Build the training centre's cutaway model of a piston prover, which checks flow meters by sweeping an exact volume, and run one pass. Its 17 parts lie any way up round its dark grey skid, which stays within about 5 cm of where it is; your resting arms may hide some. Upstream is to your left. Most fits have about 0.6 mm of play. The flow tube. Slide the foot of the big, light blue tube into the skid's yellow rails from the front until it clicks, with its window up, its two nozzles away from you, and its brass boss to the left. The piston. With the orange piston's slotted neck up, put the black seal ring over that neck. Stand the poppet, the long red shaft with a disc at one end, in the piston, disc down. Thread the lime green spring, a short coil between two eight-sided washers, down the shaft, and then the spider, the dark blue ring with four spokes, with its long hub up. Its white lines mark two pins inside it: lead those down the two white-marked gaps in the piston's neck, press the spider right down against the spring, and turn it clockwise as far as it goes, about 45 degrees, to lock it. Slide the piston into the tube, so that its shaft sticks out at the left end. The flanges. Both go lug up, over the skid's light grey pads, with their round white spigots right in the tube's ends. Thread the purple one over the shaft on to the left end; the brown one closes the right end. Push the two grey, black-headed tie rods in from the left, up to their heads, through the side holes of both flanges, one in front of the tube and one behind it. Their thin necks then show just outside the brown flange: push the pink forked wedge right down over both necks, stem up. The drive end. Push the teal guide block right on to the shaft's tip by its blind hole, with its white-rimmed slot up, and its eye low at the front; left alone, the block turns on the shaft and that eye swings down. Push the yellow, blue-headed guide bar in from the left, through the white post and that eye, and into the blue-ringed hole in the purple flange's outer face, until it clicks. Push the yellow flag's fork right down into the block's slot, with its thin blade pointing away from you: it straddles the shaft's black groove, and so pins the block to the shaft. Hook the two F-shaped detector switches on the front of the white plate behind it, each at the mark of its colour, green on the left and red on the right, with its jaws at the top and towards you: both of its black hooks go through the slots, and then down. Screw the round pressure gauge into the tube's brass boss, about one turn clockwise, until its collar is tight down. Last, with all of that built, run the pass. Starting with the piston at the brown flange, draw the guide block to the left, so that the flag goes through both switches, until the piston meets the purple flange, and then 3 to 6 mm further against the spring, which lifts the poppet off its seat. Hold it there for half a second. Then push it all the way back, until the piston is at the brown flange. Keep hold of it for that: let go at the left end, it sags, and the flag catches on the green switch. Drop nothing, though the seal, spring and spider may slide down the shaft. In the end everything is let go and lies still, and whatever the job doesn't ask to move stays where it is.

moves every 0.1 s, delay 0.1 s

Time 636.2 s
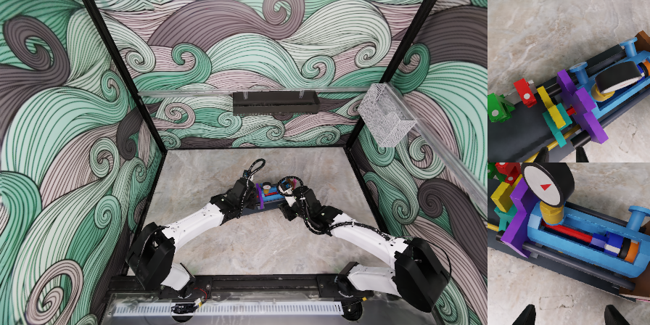C551 R539697354461569560583498556053 L504689363530569566595488470022

R495503490519469520500 L493510505493468508500
R494503488519469519500 L491511503494471508500
R492500489519471518500 L490509502496475508500
R491497490518474516500 L488506501498480507500
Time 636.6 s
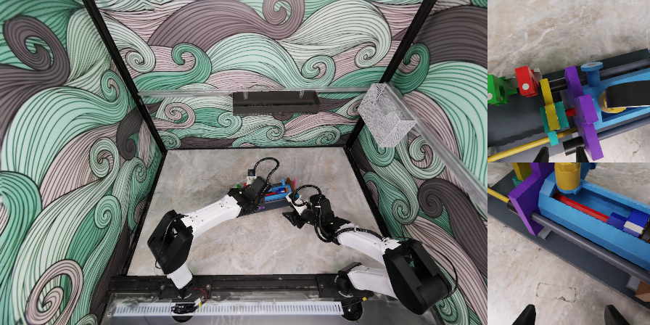C551 R544707351439559553568505573053 L507693364510577564599491495022

R490493491517477514500 L488504501499484506500
R491490491517481512500 L489502502500487506500
R492489492515484510500 L492501503501489505500
R494491492513486509500 L493501503501491505500
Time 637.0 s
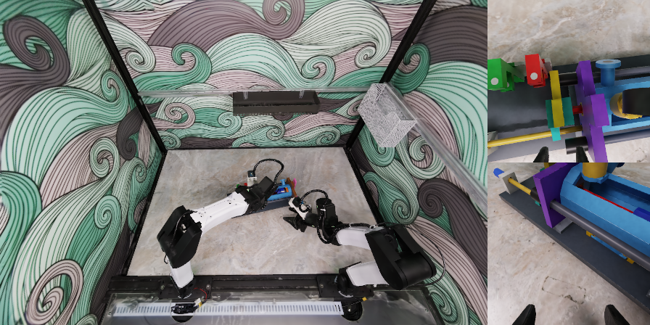C551 R543712349426549546555506583053 L507695363500580561600494508022

R496491493511488508500 L493501503502492505500
R497493492510490507500 L494500504502493505500
R498495491509490506500 L494499504502493505500
R499496491508491506500 L495499504502493505500
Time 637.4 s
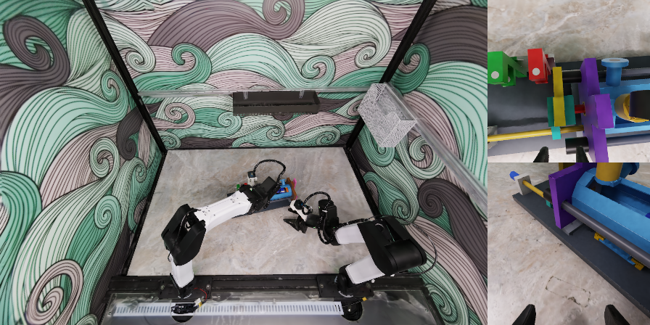C551 R543713348420543542548504587053 L507696363496581559599495513022

R499495492507492505500 L494498504503494505500
R498493493507494505500 L493498504503495505500
R497491493506495504500 L493497504503496505500
R498492494505496504500 L493497505503497505500
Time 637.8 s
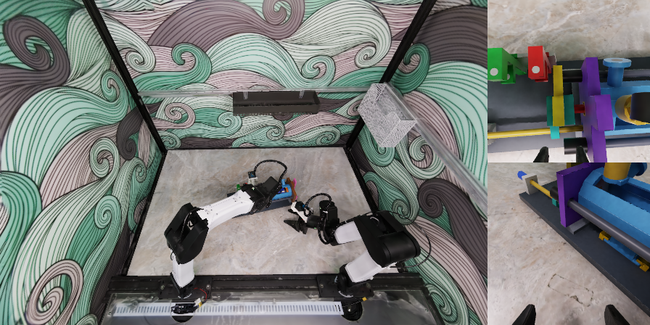C551 R543714347418540540545502589053 L507697363494581558599496515022

R499492494504496503500 L494497505503497504500
R499493494504496503500 L493497505503497504500
R499494495503497502500 L494497504503498504500
R499495497503498502500 L496497503503498503500
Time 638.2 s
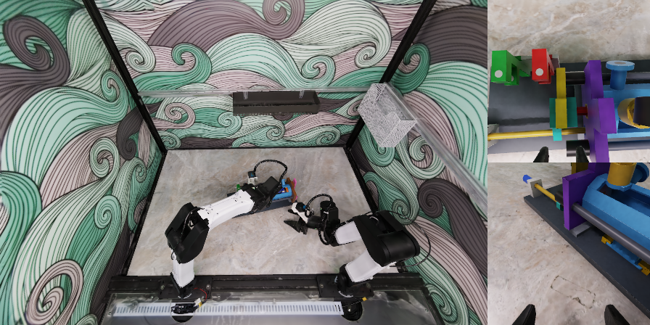C551 R543713346416538539543501590053 L506696363492580559599498517022

R499496499 L497498502
R500497500
hold
hold
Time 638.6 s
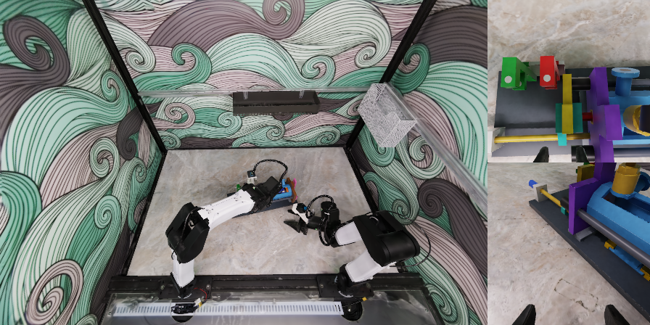C551 R543712346415535539541500591053 L505696364489579561598500518022

hold
hold
L501506505498499500500
L501510510497497501500
L500512512496496501500
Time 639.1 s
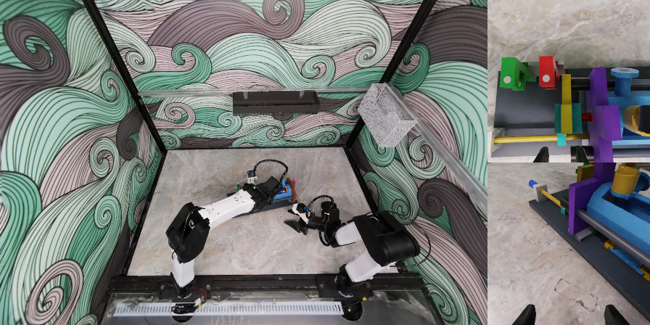C551 R543712346415535539541500591053 L506696365489579560598500518022

L498512510496497501500
L494510508497498500500
L495508507
L497508507
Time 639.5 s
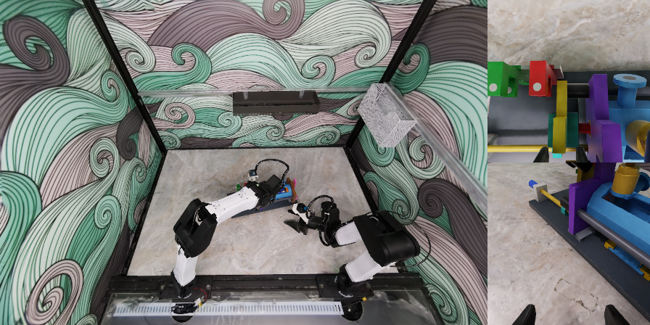C551 R543712346415535539541500591053 L506699368485580558598502521022

L498510507
L499512507
L499511506
L500509504
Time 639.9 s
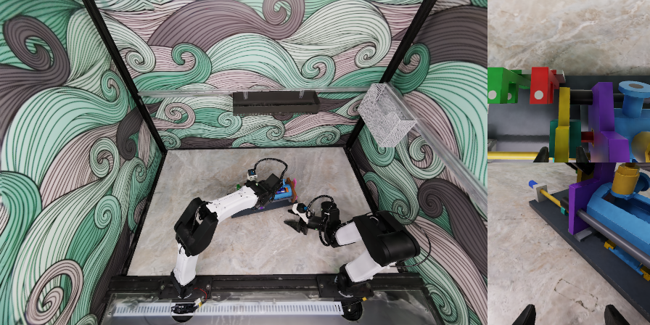C551 R543712346415535539541500591053 L505701369485580559597502522022

L499509502
L499508501
L499508501
L498508500
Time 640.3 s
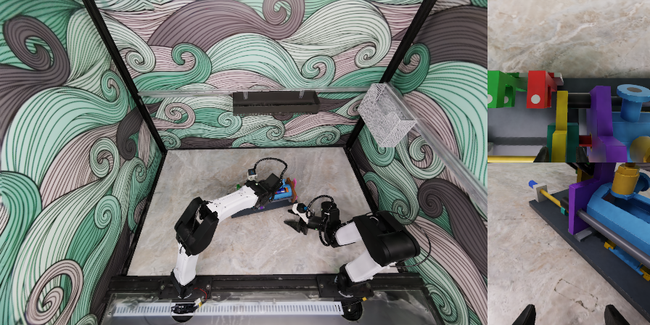C551 R543712346415535539541500591053 L506701370485579559598502522022

L499508500
L498508500
L499506499
L500503499
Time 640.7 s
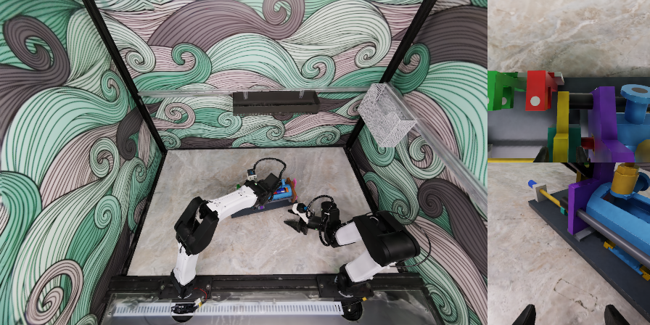C551 R543712346415535539541499591053 L505702370486580558598501521022

hold
hold
hold
hold
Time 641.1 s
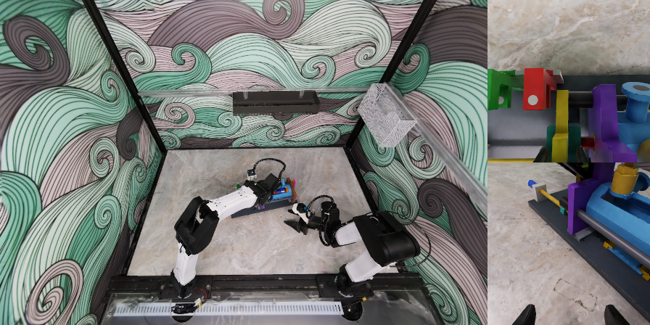C551 R543712346415535539541499591053 L505703370487581557598501521022

L500499500500499500478
L500500500500499500478
L500500500500499500492
L500500500500499500492
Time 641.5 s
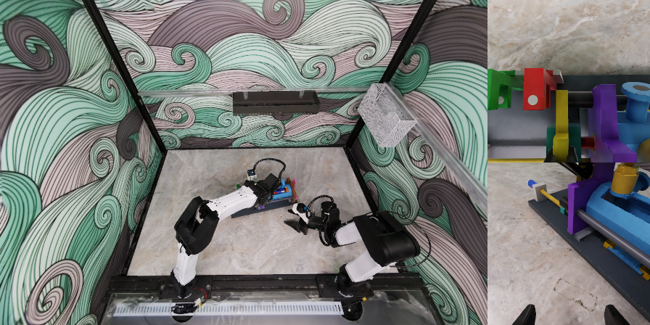C551 R543712346415535539541500591053 L505703370487581557598501521009

L500499500500500500492
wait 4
L502500499
L505499499
L506499499
L507499500
L505499500
L505499501
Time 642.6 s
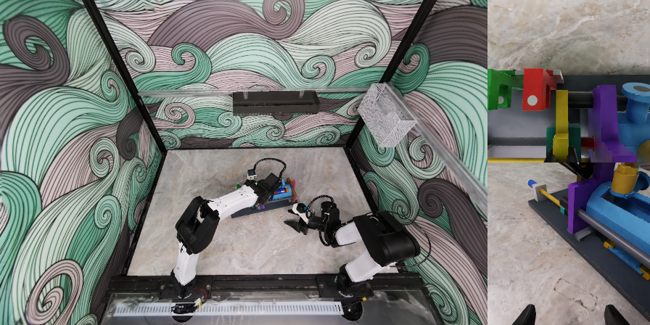C551 R543712346415535539541500591053 L505703370486581556598502521009

L505499501
L504500501
L504499501
L504499501
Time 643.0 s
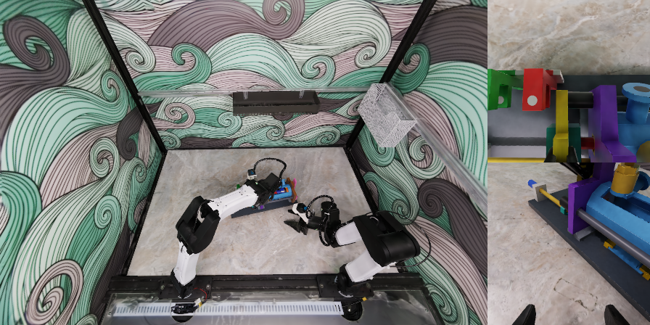C551 R543712346415535539541500591053 L505703370486581556598502522009

L504500501
L504499501
L504499501
L504500501
L503499501
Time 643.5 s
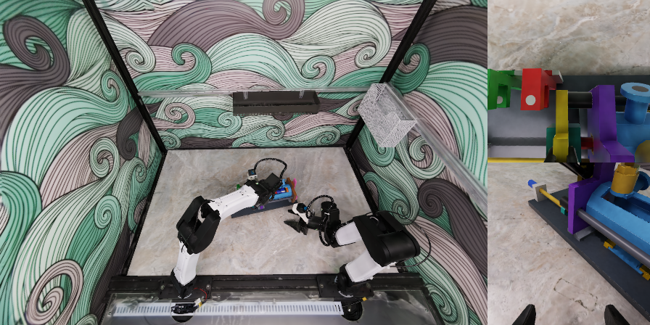C551 R543712346415535539541500591053 L506703370485581557598502522009

L503500500
L503500500
L503499501
L503500500
L503500501
L503500500
L502500500
L502499500
L502500500
L502500500
L502500500
L502499500
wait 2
L502499500
hold
L499500500
L496500501
L493499501
L492499501
L489499500
L487499499
L486499498
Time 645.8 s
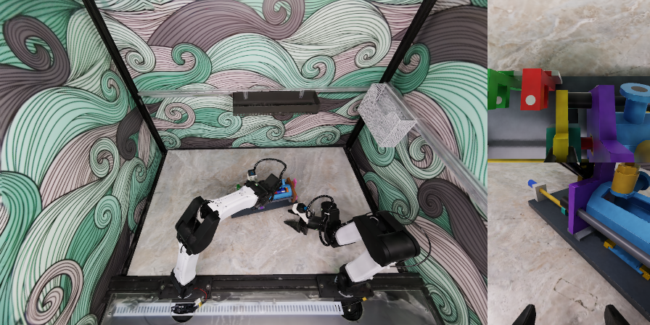C551 R543712346415535539541500591053 L506703370487580558598501522009

L484499497
L481499497
L480500497498500503492
L478500496498499504492
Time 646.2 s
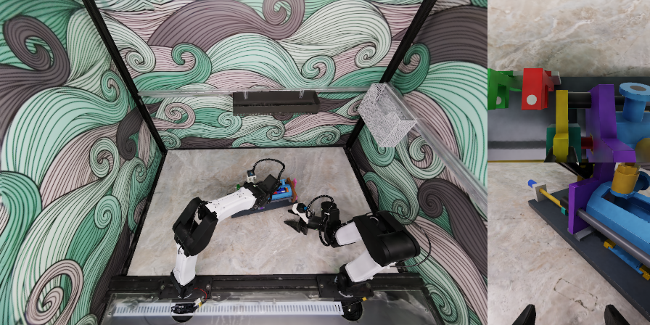C551 R543712346415535539541500591053 L506703370489580559598498521009

L475500495497499504492
L474500495497499505492
L472500494496499506492
L469500494496499507492
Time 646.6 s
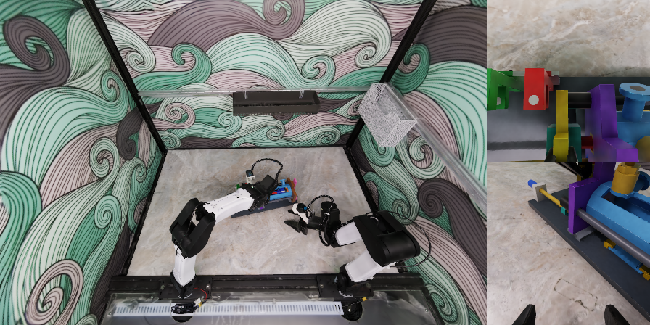C551 R543712346415535539541500591053 L505703370492580560598495520009

L468501493496498508492
L465501492496498508492
L463501492496498509492
L462501492496498510492
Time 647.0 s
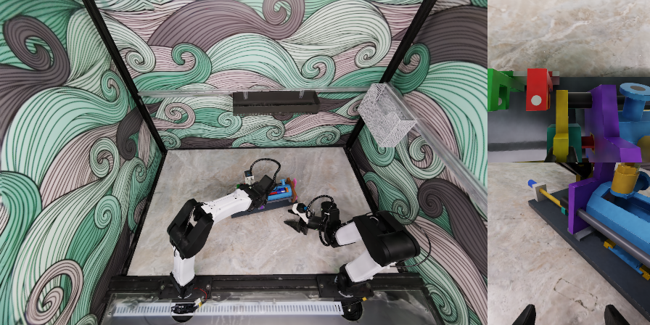C551 R543712346415535539541500591053 L505703370495579561598492520009

L461501492496498511492
L461501491496498511492
L461501491496498511492
L460501491495498511492
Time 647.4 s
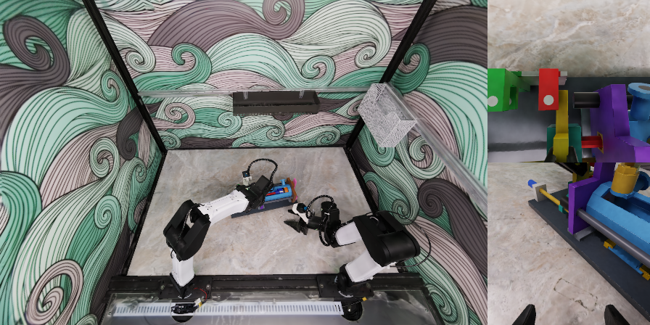C551 R543712346415535539541500591053 L502703369495579561598491519009

L460501491495498511492
L461501492495498511492
L461501491496498511492
L461501491496498511492
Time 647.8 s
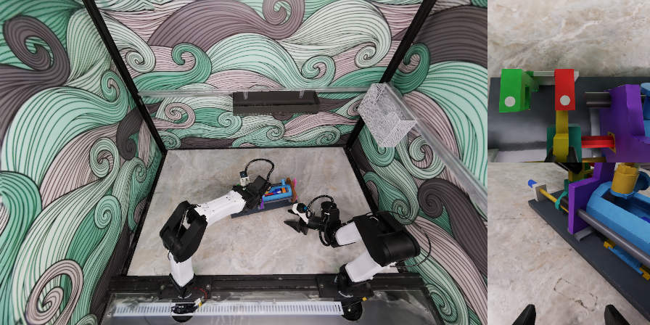C551 R543712346415535539541500591053 L500703369495580560598491519009

L461501491496497511492
L461501491496497511492
L461501491496498511492
L461500491496498511492
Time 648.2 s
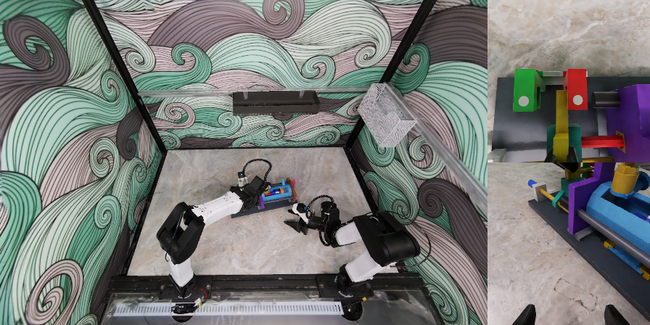C551 R543712346415535539541500591053 L497703368495580560598491519009

L463501492496498511492
L467501493496498511492
L469500493496497511492
L469500493496497510492
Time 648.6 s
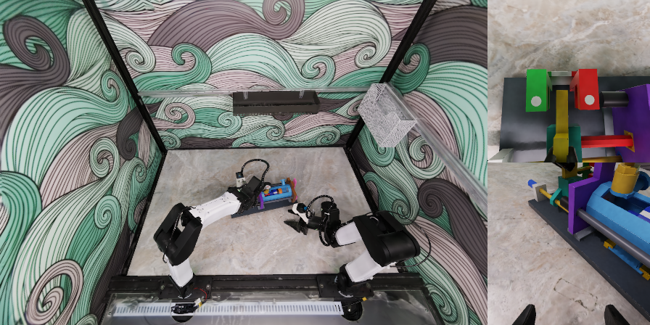C551 R543712346415535539541500591053 L495703368495580560598492519009

L469500493496497510492
L469500493496497510492
L472501493497497510492
L478500494498498509492
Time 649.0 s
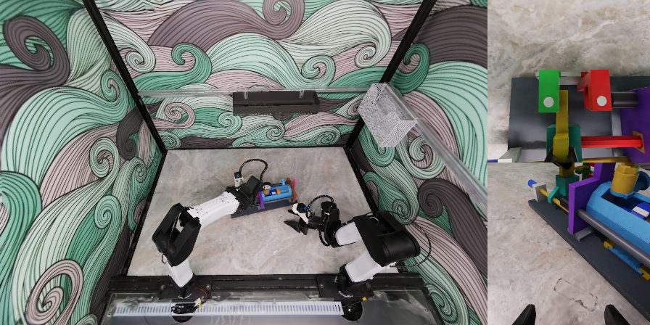C551 R543712346415535539541500591053 L492703368493581559598494520009

L485500495499499507492
L491500496499499505492
L496500498
hold
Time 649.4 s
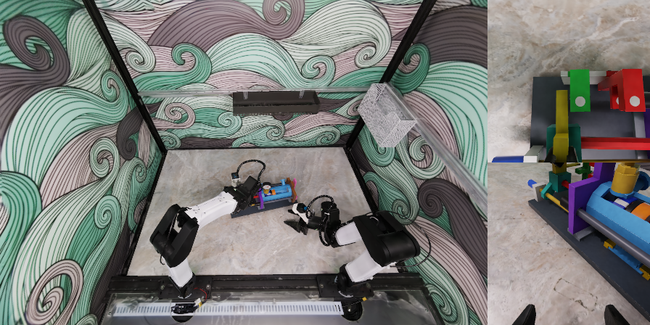C551 R543712346415535539541500591053 L488703366487581558598501521009

L502499499
L503500500
L503499500
L504499500
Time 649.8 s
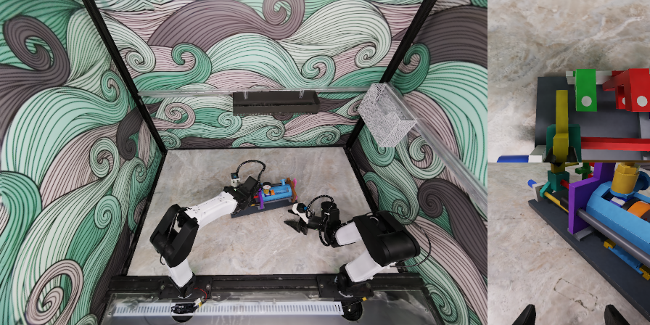C551 R543712346415535539541500591053 L487703366485581557598503522009

L504499500
L503499500
L504499500
L503500500
L504499500
L503499500
L503500500
L503500501
L503500501
L502500500
L500500500
L499500500
L498501500
L497500499
L496500499
L495500499
L494501499
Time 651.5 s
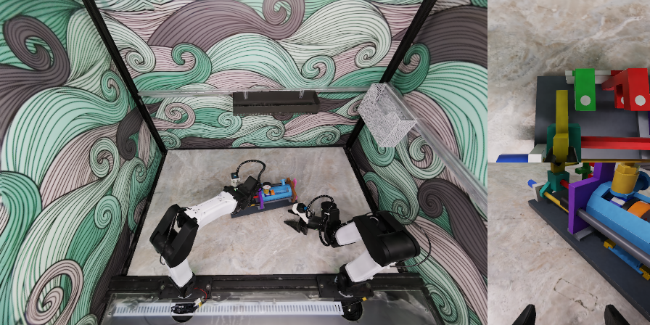C551 R543712346415535539541500591053 L487703366486581557598502522009

L494502499
L494502499
L495502499
L495502499
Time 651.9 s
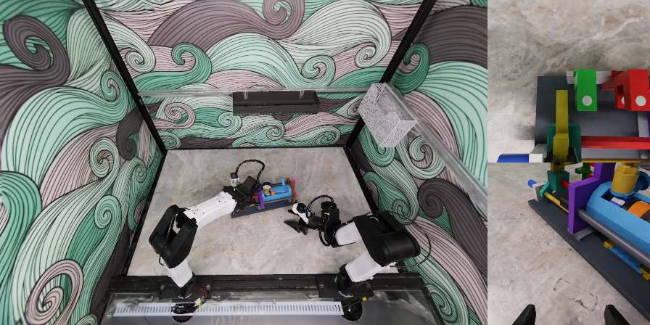C551 R543712346415535539541500591053 L487703366486581557598501522009

L495502499
L495502499
L495502499
L495502499
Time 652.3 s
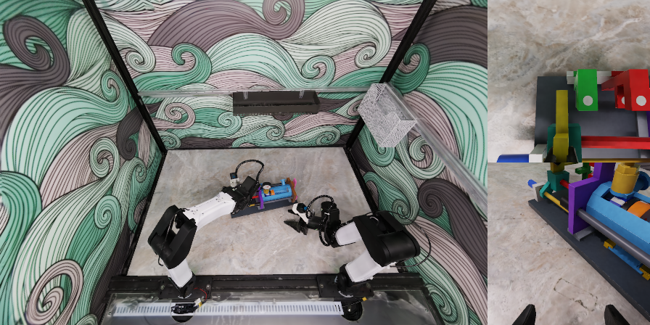C551 R543712346415535539541500591053 L487703366487581558598500522009

L495502499
L496502499
L496502499
L496501499
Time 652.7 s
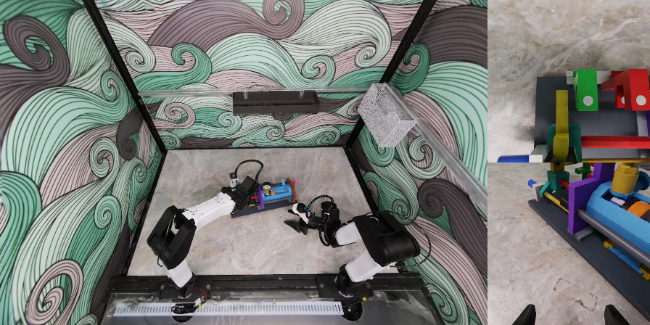C551 R543712346415535539541500591053 L486703366488581558598500521009

L496501499
L496501499
L496501499
L497501499
L498501499
L498501499
L498501499
L498501499
L498500499
L498501499
L498501499
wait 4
L498500500
L498500499
L497500499
L496501499
L497501500
hold
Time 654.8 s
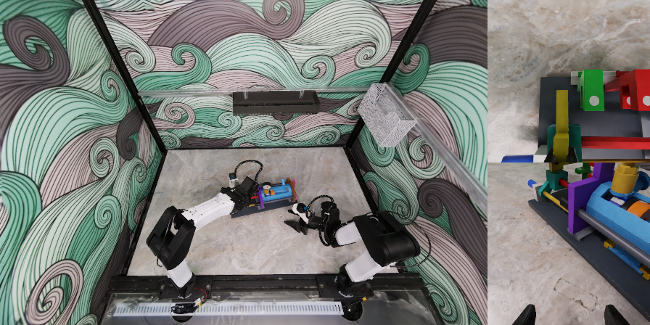C551 R543712346415535539541500591053 L485703366487580558598501522009

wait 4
L501499501
L502499501
L503499501
L503499501
L503499501
L503499501
L503499501
L503499501
L503499501
L503499501
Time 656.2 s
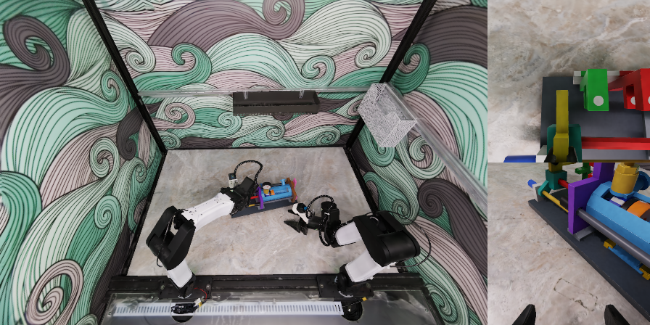C551 R543712346415535539541500591053 L485703366486580558598501522009

L503500501
L503500501
L503500501
L503500501
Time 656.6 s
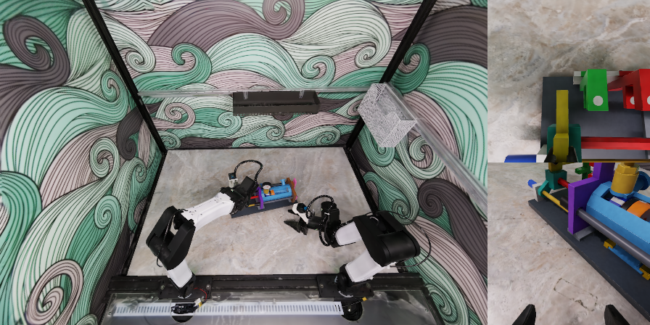C551 R543712346415535539541500591053 L485703366486581558598501522009

L503501501
L502501501
L502501501
L502500501
hold
L502501500
L502501500
L503500500
L503500500
L503500500
L502500500
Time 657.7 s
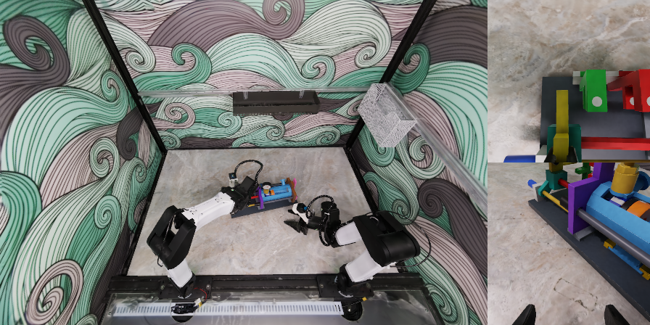C551 R543712346415535539541500591053 L485703366486581557598502522009

L502500500
L502500500
L502500500
L502500500
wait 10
L503500500
L506500500
L509500500
L506500500
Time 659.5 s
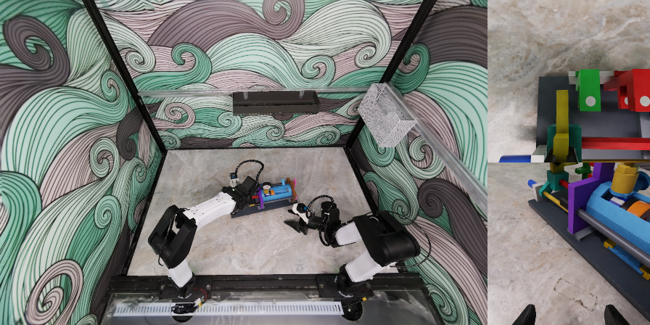C551 R543712346415535539541500591053 L486703366486581557598501521009

L506500501
L508498501
L510498502
L512498502
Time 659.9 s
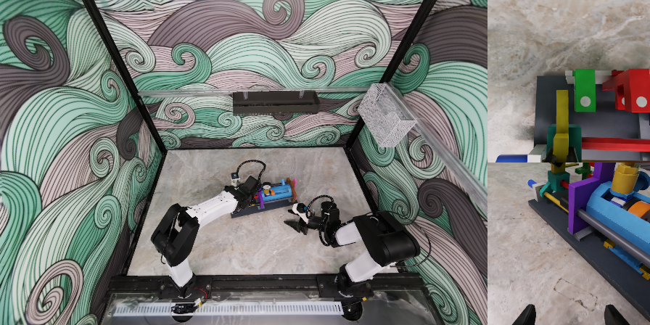C551 R543712346415535539541500591053 L487703366485581557597503522009

L513498502
L512498502
L512498502
L513498503
